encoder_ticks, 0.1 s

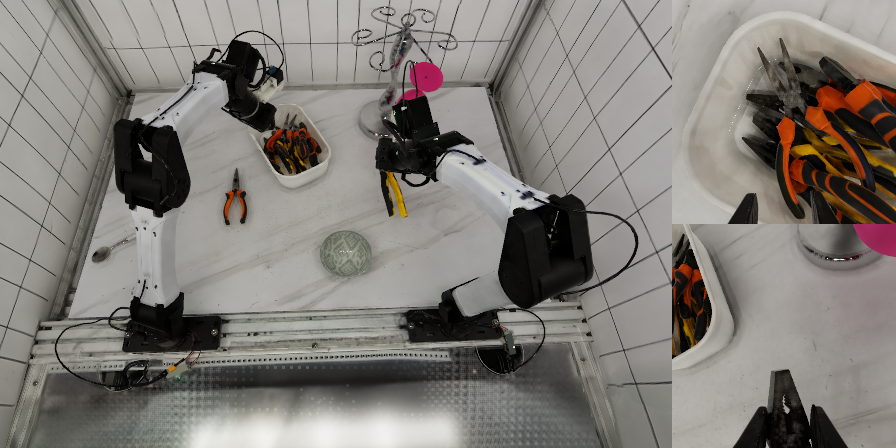R joints 20 81 57 -29 -1 25, 353 -173 155, 58 23 -78, 2 -96 -27, 25. L joints -19 128 114 -52 6 15, 502 115 116, 35 -23 -91, -58 -81 -2, 29. Camera -183 -34 845, 47 -2 -88, -4 -100 1
2272,2969,2702,1721,2036,2328,25,1832,3507,3349,1459,2118,2220,29

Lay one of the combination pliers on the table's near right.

2148,2957,2630,1739,2045,2182,0,1841,3537,3402,1406,2151,2246,30
